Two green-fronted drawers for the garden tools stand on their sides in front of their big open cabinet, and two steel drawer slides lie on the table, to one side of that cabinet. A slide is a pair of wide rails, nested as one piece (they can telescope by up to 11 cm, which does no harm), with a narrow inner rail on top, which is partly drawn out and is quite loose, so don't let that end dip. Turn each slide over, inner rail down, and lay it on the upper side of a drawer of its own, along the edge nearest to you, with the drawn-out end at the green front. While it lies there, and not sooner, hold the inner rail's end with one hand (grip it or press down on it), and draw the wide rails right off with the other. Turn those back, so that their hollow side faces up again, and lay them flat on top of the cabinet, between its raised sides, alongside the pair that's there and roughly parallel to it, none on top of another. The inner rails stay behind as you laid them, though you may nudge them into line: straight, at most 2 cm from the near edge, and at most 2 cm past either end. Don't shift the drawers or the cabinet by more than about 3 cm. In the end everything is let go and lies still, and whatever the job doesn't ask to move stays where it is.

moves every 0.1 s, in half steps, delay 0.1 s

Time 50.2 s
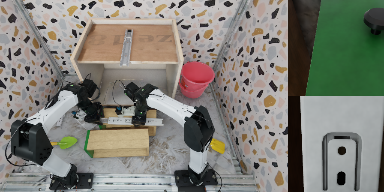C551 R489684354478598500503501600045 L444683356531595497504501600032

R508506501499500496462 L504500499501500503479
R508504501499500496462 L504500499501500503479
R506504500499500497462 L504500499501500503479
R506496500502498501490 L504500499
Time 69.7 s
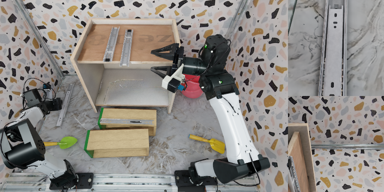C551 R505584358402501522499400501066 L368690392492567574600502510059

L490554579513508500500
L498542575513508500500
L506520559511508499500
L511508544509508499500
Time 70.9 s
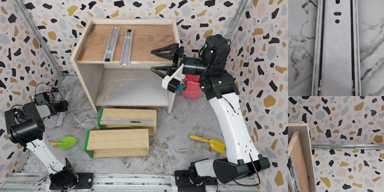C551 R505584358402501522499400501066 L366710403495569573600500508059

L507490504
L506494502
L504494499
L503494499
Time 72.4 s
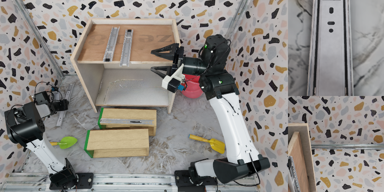C551 R505584358402501522499400501066 L367709404497567574600498506059

hold
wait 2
L496506499496500501500
L494512500491500501500
L494512500491500501500
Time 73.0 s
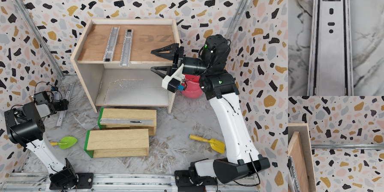C551 R505584358402501522499400501066 L367708404497568574600498506059

L494520500491500501500
L494534494487502500500
L494538494485502501500
L496542494487500500500
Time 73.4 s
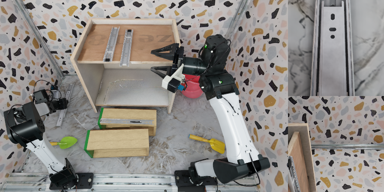C551 R505584358402501522499400501066 L366707405497568573600498505059

L498550493489500501500
L497556491489498501500
L497558491489498501500
L496558492491498501500
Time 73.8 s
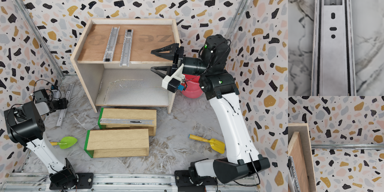C551 R505584358402501522499400501066 L366708405498569572600498505059

L496554492492500499500
L499556491492500499500
L499556489492500499500
L501554492494500500500
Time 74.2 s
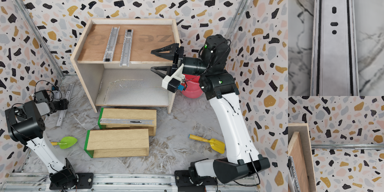C551 R505584358402501522499400501066 L366710405498570572600498505059

L499556489494500500500
L500560487492500499500
L503560486492500499500
L504556487492500499500
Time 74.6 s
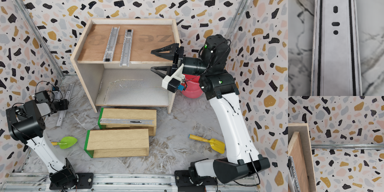C551 R505584358402501522499400501066 L365712406497569572600499505059

L503550484492500499500
L503546486492500499500
L501546485492500499500
L503546484490500499500
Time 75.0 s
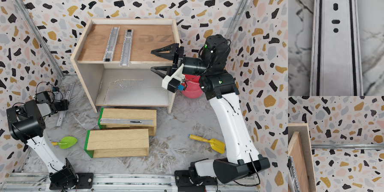C551 R505584358402501522499400501066 L365713406497569572600499505059

L503542484492500499500
L501524490494500500500
L501520490494498500500
L500500500500500500500
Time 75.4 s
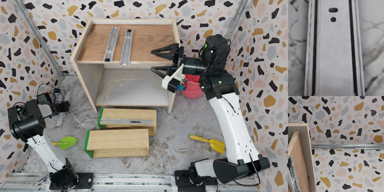C551 R505584358402501522499400501066 L366716406497570572600500504059

hold
hold
hold
L500500500500500500460
L500502500500500500460
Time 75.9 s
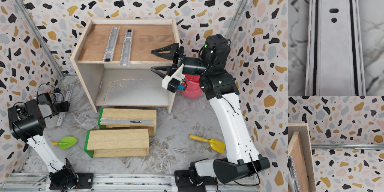C551 R505584358402501522499400501066 L366716406497569572600500504051

L501502498498500499460
L499502497498500499462
L496464511508502503461
L494428523517504506461
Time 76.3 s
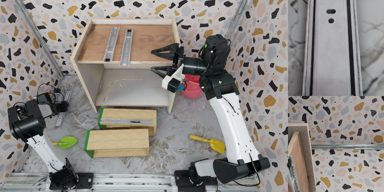C551 R505584358402501522499400501066 L366716406497569572600500504040

L496404511515504505490
L499380497515504505490
L499356485515504505490
L492338478521504507490
L492362480521502507490
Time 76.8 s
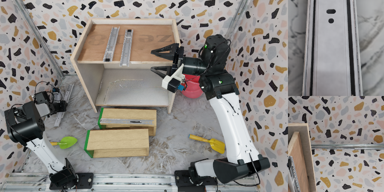C551 R505584358402501522499400501066 L367710402498572569600499504040

L496398482515502505490
L502430494513504504490
L504444506513504504490
L501438515519504506490
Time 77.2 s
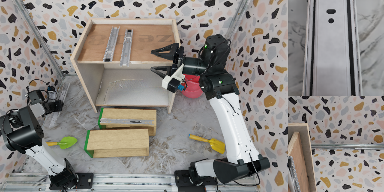C551 R505584358402501522499400501066 L366703396498574568600498505040

L494426525523504508490
L490422528527504509490
L490420530527504509490
L492424529527504509490
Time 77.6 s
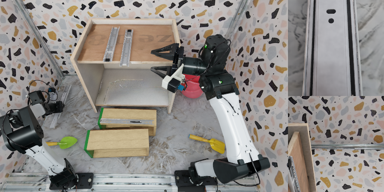C551 R505584358402501522499400501066 L367704395498575567600497505040

L493434527523504508490
L492454523517502506490
L493478515508502503490
L495494509
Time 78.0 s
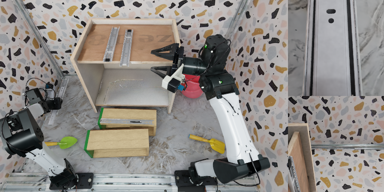C551 R505584358402501522499400501066 L366695398497568574600500504040

L497500503
L500504500
L500508500
L500506500
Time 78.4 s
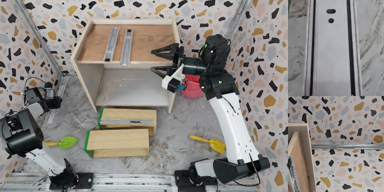C551 R505584358402501522499400501066 L366694399497566575600501503040

L500506500
L501506498
L501508498
L501510498
L501510498
L501508498
L501508498
L501508498
L501508498
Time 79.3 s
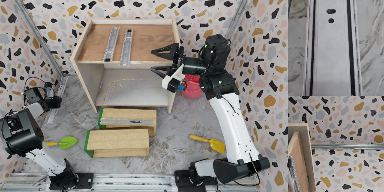C551 R505584358402501522499400501066 L366694399497566575600501503040

L501504498
hold
hold
hold
R497510501500498500514 L505496485498488499490
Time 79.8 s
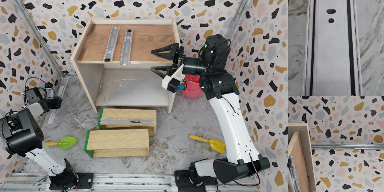C551 R505584358402501522499400501067 L366695399497567574600500503040

R496520501502496501514 L508494469495478496490
R491536501503494499508 L532478430492460491490
R488546498504492499500 L556460394491446489490
R484548492508490501500 L579440372493438489490
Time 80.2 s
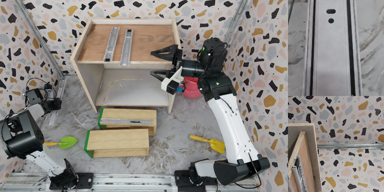C551 R505588359402502522498400502080 L366695396492569572599500511040

R482548490510490501500 L579434364493430489490
R480542485512490502500 L570444355493424489490
R479540482512490502500 L563460344491418489490
R479540482512490502500 L558468338491418491490
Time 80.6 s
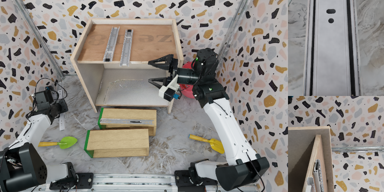C551 R503600359402503519498400504081 L385679377477569569593495537040

R478542484512492502500 L553470336490420492490
R479544487510492501500 L548466345496430492490
R481544487510494501500 L541450358504438493490
R481544487510494501500 L538442374516454491490
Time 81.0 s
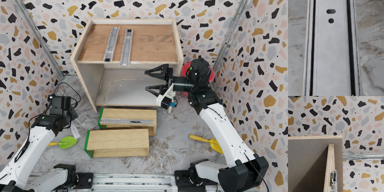C551 R500608357401503515497400504081 L400673360468573561583490555040

R481544487512494502500 L535442383523466489490
R481544487512496502500 L533450395529484482490
R482544490511496504500 L534454406533498477490
R482544490511496504500 L538458424537508470490
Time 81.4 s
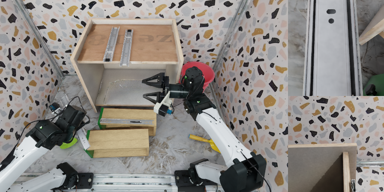C551 R498618355401504512497400504081 L417663344476571567578473556040

R482542490511498504500 L545458441539514465490
R482542490509498503500 L554460463537518460490
R482540490509498503500 L565464482534520455490
R482542490509498503500 L570468500532520449490
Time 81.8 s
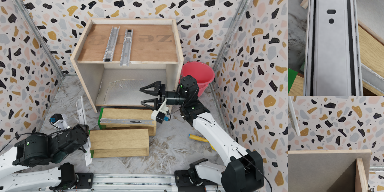C551 R495628354401503510497400503081 L432657331509563577578447533040

R482544490508498503500 L578474513529522446490
R482546492507498504500 L583476523527524444490
R484546492507498504500 L594472527525530439490
R483548494505498504500 L595466532523532436490
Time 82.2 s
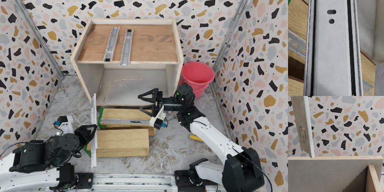C551 R493638351400503508497400502081 L445654330540546580560421515040

R480550496505498504500 L598460529522534434490
R480546496505498504500 L597452524522536429490
R482544496505498504500 L595446519522538427490
R486536497505498504500 L586448520520536429490
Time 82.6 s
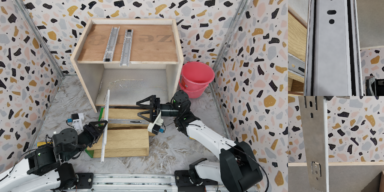C551 R491647349400503506497400503081 L458655336560528575537407506040

R486532497505498504500 L582450521517532432490
R488524498505500504500 L568460517511528441490
R488520498 L554466514509522448490
R490514499 L533470509507514460490
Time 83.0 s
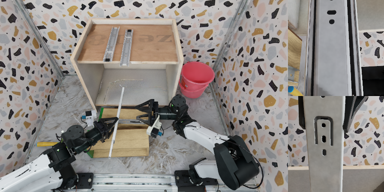C551 R490653349400502505498400502081 L469657341574513566516401502040

R492510499 L518478508506506470490
R480506504 L506474502508502477490
R464506507 L500478500506500483490
R446506511 L496484499506500487490
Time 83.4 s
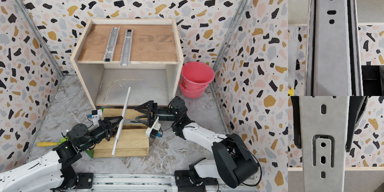C551 R488654348400501504499400501081 L474657342578507562507400503040

R437496517 L494488500506498489490
R436484521506504502500 L494490500505498491490
R439480524507504504500 L493492502503496491490
R453484520507504504500 L494496500503498492490
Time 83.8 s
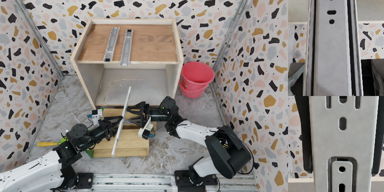C551 R479656348400503503497400503081 L474656342579506562505400502040

R465488518508504503500 L494498498502498494490
R478488514506504502500 L494494498
R485484512507504504500 L496490499
R489488509506502502500 L496490499
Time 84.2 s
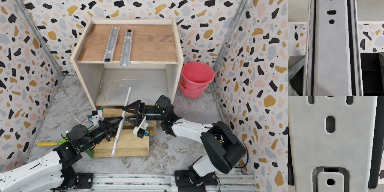C551 R475656350400503503497400503081 L474657341579506562505400503040

R489492507506502502500 L496492501
R490492505 L496492501
R490490505 L496492499
R492492506 L497494501
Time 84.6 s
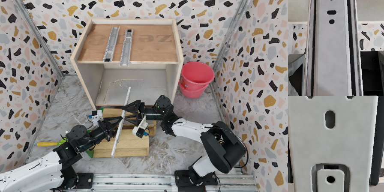C551 R475656350400502504498400503081 L473657341579504562504400502040

R494492504
R497496501
hold
hold
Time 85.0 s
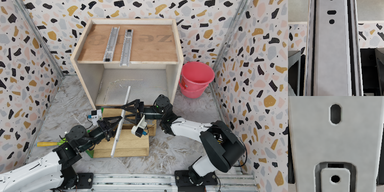C551 R474655351400502505498400501081 L473656341579502562502400501040

hold
hold
R500500500500498500460
R503500499500496500460
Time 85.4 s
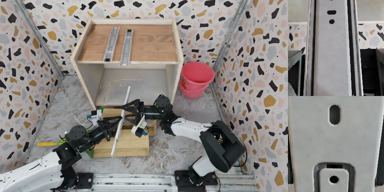C551 R474655351400502505498400500071 L473656341579502562502400501040

R503500499500496500460
R503498499500496500460 L500506500
R501478496506498506462 L500536500491500509527
R501458496513498511462 L498564499484500518527
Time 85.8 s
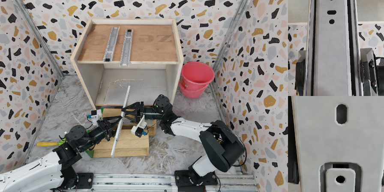C551 R474655351400502505498400501040 L473655341578502562502400501040

R501458496513498511462 L469582485475506523525
R503458499513498511490 L439602473465512528500
R503460499513498511490 L409604470452504530475
R503460497513498511490 L402602465441498533475
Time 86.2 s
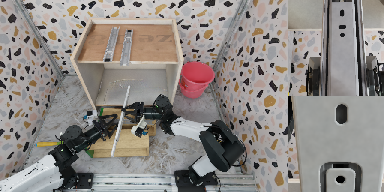C551 R473655351400502505498400500040 L466657342576504565503400503060

R503474503508506503490 L418604462425490540485
R504490508502516494490 L429598459414484543500
R507504504496530480490 L437586447410484542500
R512514502490544467490 L432586444406480540500
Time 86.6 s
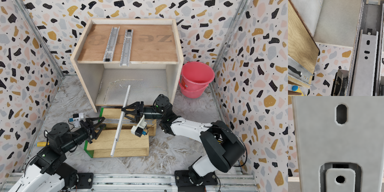C551 R474655351400504507496400500040 L452659341568525569512404524041

R517518493482554458490 L428594438401478538500
R521524494478564453490 L425594428400478534500
R525532496470568450490 L424590420399478530500
R529536495466570451490 L425584409399480523500
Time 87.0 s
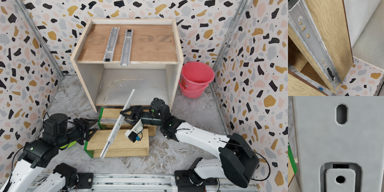C551 R473656347405519523482402507040 L444662339557552564518417552041

R534542492461570451490 L434576402399484517500
R540540488458570454490 L440568396399486511500
R541536484455570458490 L447560394400488502500
R542536482453568459490 L453550394401488499500
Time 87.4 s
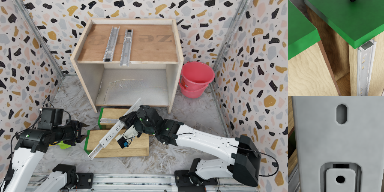C551 R473661341424550542461414533040 L431669334541580544510448585041

R541542478449566458490 L464542399408488492500
R545544473447564457490 L474532403413490488500
R547540467446562459490 L486520415430492487500
R549536461444562460490 L497508427445496488500
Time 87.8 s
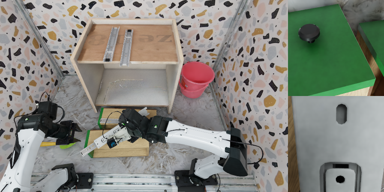C551 R474664337445571544457431559040 L423675331537590522500476597041

R550532458441560463490 L511500434460500489500
R549530453440558465490 L515494437468502489500
R547528446437556468490 L516494440470502490500
R545526441434554471490 L515494442472502490500
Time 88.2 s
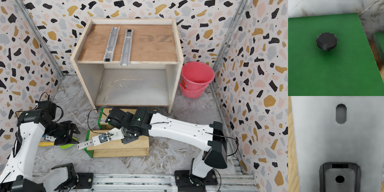C551 R475668333471590532469459586040 L420677329538592512496488599041

R539528446434550476490 L517492442472502490500
R536532449437546481490 L517492442472504490500
R535542463451536484490 L517494444473502491500
R531552470463526485490 L515496450475502492500
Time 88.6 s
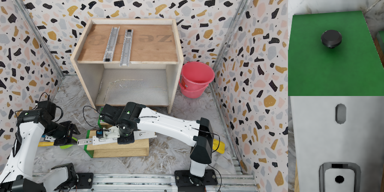C551 R476672327482598511487487598040 L421677328539592510496491599041

R532550475475516485490 L511498455479502495500
R535554478483510482490 L508498463482502496500
R531542483488506485490 L505500472486500497500
R523528487491504489490 L504500480490500499500
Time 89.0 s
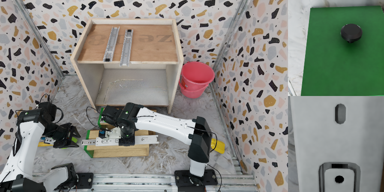C551 R478677325487599503494496600040 L422677324541591504497497600041

R520518490492504491490 L502500488494500498500
R520512490492504491490 L502500494
R523512489491504491490
R523512489491504491490
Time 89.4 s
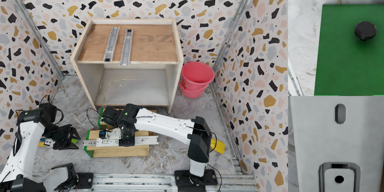C551 R478679325487599503495497600040 L422676322542591500497501600041

R523512489492502491490
R522512491492502491490
R518506491496500492490
R510502495
